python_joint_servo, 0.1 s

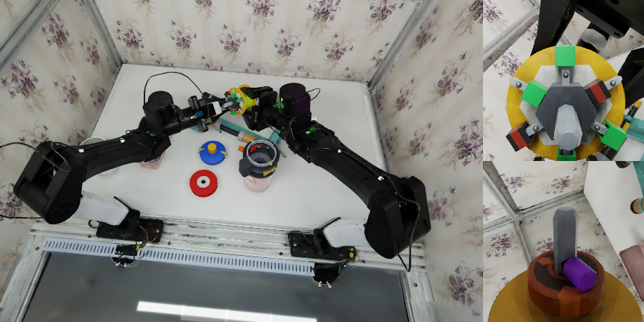R joints 33 77 55 5 -15 104, 331 -22 280, 62 75 -26, -39 1 -92, 60. L joints -28 77 38 36 30 40, 322 39 262, 53 -84 -5, -67 -39 -63, 24. Camera -188 -47 839, 50 3 -87, 9 -100 2
right.servo_j([0.584, 1.343, 0.960, 0.093, -0.270, 1.807])
right.gripper.move(0.060)
left.servo_j([-0.486, 1.342, 0.670, 0.625, 0.520, 0.704])
left.gripper.move(0.024)

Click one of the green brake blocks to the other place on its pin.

right.servo_j([0.584, 1.343, 0.960, 0.094, -0.270, 1.807])
right.gripper.move(0.052)
left.servo_j([-0.486, 1.342, 0.670, 0.625, 0.520, 0.701])
left.gripper.move(0.004)
